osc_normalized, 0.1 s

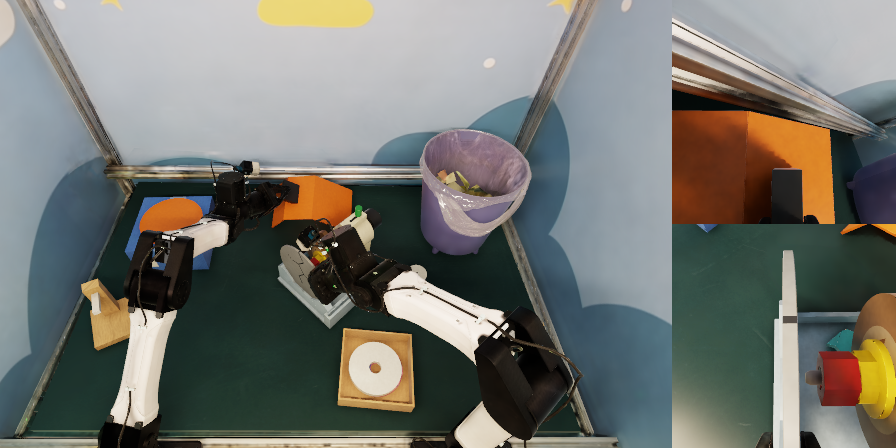R 332 -13 154, 50 51 -70, 71 -71 -1, 11. L 639 84 106, 70 -67 -25, -24 -54 81, 15. Camera -133 -43 882, 64 -2 -76, 0 -100 2

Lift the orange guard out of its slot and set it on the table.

[-0.001, 0.001, -0.003, 0.009, 0.001, 0.001, 1.00, 0.002, 0.000, 0.006, -0.003, -0.001, -0.002, 0.26]
